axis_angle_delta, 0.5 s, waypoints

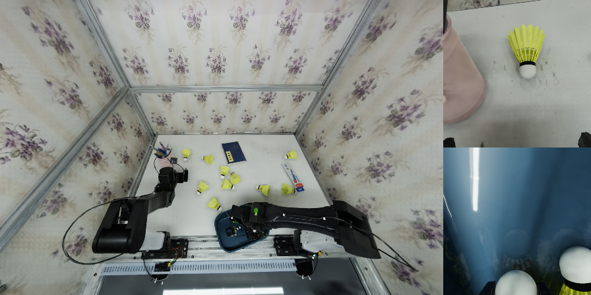R 72 -88 35, 1 -2 -100, 98 21 0, 28. L 380 300 78, 88 2 -47, -2 -100 -9, 89. Camera -58 53 791, 65 -2 -76, -2 -100 1

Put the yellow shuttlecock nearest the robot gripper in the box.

right position: -0.4 0.3 -0.7; rotation: 0.78 0.51 0.38 1.3; gripper: 1.6
left position: 0.0 0.0 0.0
